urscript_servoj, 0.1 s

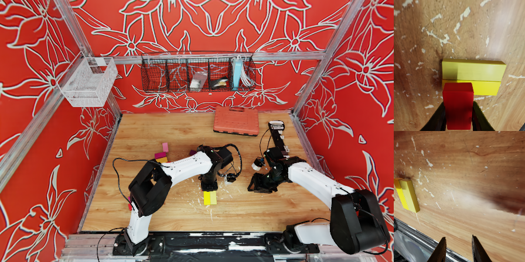R joints 13 79 43 -50 -26 14, 201 -182 68, -2 46 -89, -1 -89 -46, 33. L joints -52 114 85 -63 -1 35, 221 19 61, -1 3 -100, -100 -7 1, 28. Camera -107 53 869, 63 1 -78, -1 -100 -2
servoj([0.2308, 1.3796, 0.7518, -0.8652, -0.4563, 0.2415]) # right
rq_move(165) # right
servoj([-0.9161, 1.9857, 1.4832, -1.0965, -0.0124, 0.6046]) # left
rq_move(177) # left

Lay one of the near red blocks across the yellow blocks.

rq_move(167) # right
servoj([-0.9303, 2.0167, 1.5005, -1.0705, -0.0053, 0.6623]) # left
rq_move(216) # left
